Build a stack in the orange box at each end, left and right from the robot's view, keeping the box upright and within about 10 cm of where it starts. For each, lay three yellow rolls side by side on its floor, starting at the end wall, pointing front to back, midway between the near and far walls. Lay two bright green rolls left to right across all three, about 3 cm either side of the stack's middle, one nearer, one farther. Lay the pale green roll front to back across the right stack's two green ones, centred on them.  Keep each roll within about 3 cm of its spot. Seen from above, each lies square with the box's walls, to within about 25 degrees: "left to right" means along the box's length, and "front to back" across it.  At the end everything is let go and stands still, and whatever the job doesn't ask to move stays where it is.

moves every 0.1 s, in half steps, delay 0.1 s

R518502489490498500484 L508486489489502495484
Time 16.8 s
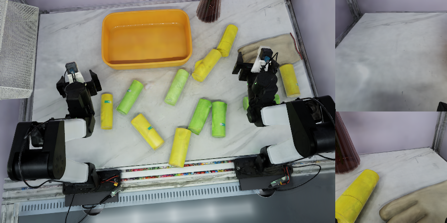C572 R574698366510519598599502490094 L413706353466536587594513532094

R537502480480494500484 L517472477478506489484
R554502467470492500491 L530468460469508485491
R553510462463486503500 L538478448463508483500
R544530458453482500500 L545518432450510481500
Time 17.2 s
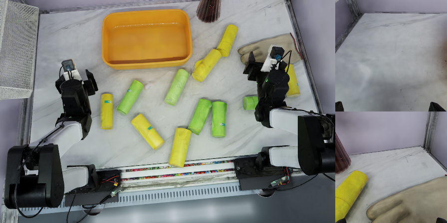C572 R586694362511527595599502487078 L416696348470544585595510528079

R541538458447478501500 L549546420440510481500
R536534457449476502500 L548546414440510481500
R535530456449476502500 L548534414443510483500
R533528452450476503500 L546524414447510484500
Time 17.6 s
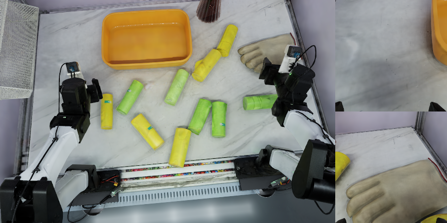C572 R596696358509545589600500490078 L423700339480564574598508520079

R531522451450476503500 L546520414449510485500
R532518449453476503500 L544518413449510485500
R532516449456476502500 L545514412448510487500
R528520451456476502500 L542510416452508487500
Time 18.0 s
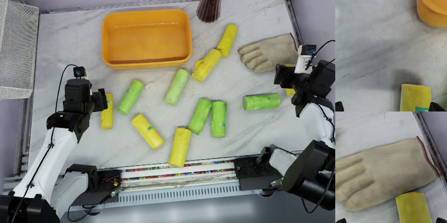C572 R607696352505562578600498495078 L430702328489580559599505512079

R522526454459478505500 L536506424458506489500
R512520459465478504500 L528506431464504491500
R498514469476482505500 L517504450474502495500
R496510475481484506500 L514500461478502496500
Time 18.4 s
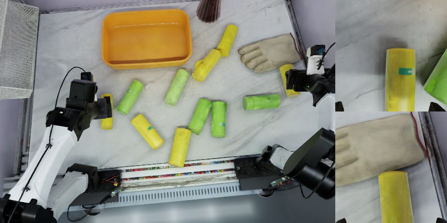C572 R613699347501574567600498501078 L435703319495590544600502508079

R497508480484488505500 L512496467482502497500
R503504485485490504500 L514494471485502497500
R505502486488490503500 L513496472485502497500
R505502486488492503500 L512496474485502497500
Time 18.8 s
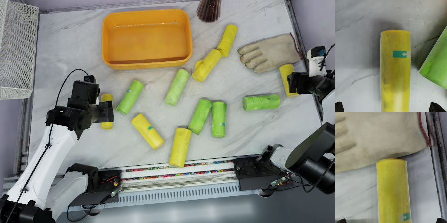C572 R615701345499579562600498504078 L437703315497593538600501506079

R505502486488492503500 L511494475487502498500
R504502488488492503500 L512494477487502498500
R501500488490494503500 L510496480488502499500
R499500492493494502500 L505494486491500498500
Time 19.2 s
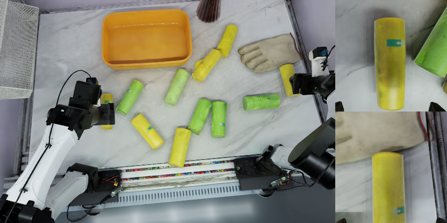C572 R617701343498582558600498506078 L439703313499594533600500504079

R496498492495496504500 L502494491493498500500
R496498495495496504500 L500494493
R495496496 L501494496
R496496499 L501494496
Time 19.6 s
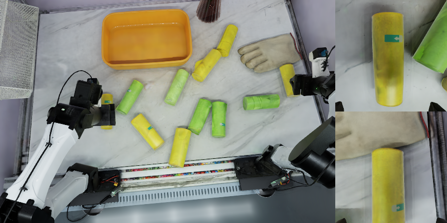C572 R617702343497582557600499507078 L439703312499595531600500504079

R494496498 L501494496
R496496499 L500496497
R495498496
R496500499
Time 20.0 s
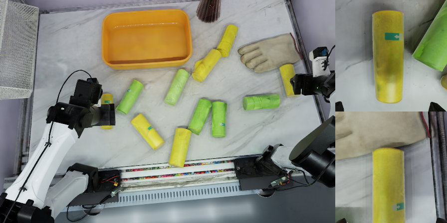C572 R616701342496583556600499508078 L439702312499595530600500505079

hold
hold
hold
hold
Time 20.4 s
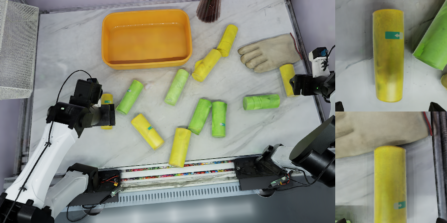C572 R616701342495583555600500508078 L439702311499595530600500505079

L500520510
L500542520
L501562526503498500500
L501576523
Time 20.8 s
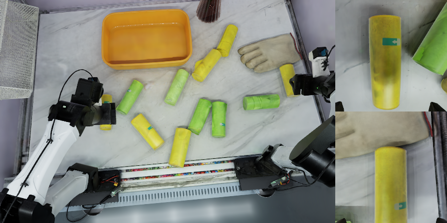C572 R616701342495583555600500508078 L439706313498596529600500505079

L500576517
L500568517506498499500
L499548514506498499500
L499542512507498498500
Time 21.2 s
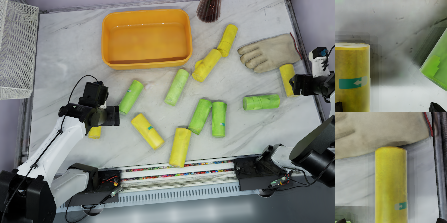C572 R616701342495583555600500508078 L439715316497595530600501505079

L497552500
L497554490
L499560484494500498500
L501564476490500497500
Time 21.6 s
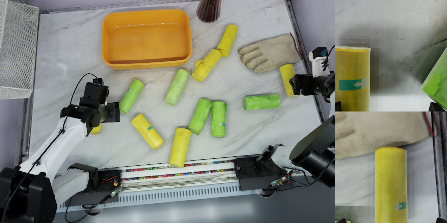C572 R616701342495583555600500508078 L439716320496592538600502506079

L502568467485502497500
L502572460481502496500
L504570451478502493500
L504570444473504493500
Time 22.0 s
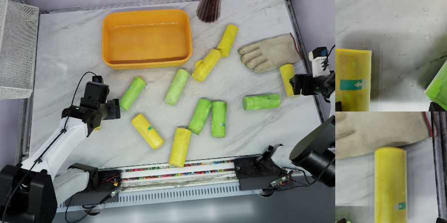C572 R616701342495583555600500508078 L438716324494590544600503508079

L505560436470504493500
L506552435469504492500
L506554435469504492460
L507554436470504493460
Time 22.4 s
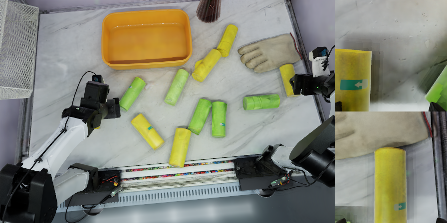C572 R616701342495583556600500508078 L438715325494589545600503508060

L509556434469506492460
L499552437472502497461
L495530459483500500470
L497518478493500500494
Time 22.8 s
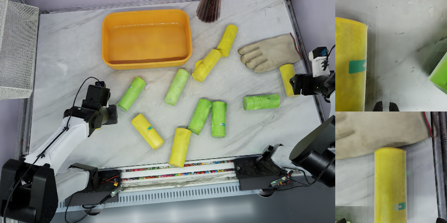C572 R616701342495583556600500508078 L440721318498594533600500506000

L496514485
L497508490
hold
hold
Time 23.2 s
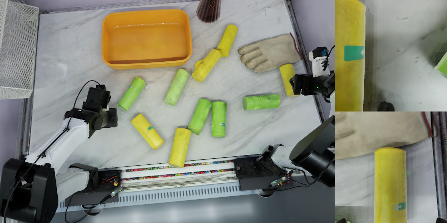C572 R616701342495583556600500508078 L440723315499595531600500505000

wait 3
R495518516
R492534534502498501500
R492554541
R489566542500498500500
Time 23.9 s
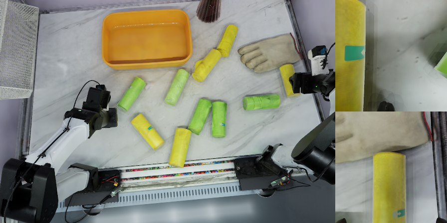C572 R616705347494582556599501510078 L440723315499595531600500505000

R493574527
R495576516
R499558504
R500550503
